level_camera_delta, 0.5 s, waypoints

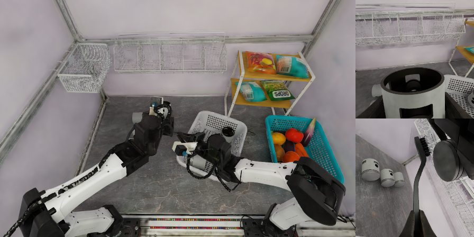R 1 626 422, -76 9 64, 31 -82 48, 8. L -68 531 464, 17 20 97, 98 2 -18, 67. Camera 852, -1 78 63, 100 2 0

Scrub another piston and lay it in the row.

R571504494500513502492 L501499500500500500483
